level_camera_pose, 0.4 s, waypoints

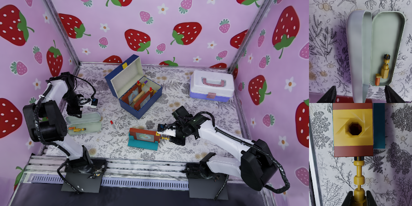R 97 829 331, -40 92 7, 17 0 99, 18. L -402 802 478, 0 100 0, 13 0 -99, 64. Camera 911, 1 83 56, 100 -1 0
R524707333460592507517500599018 L400700370500600500513500401064

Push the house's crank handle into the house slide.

R524707333460591506517501599000 L400700370500600500513500401065
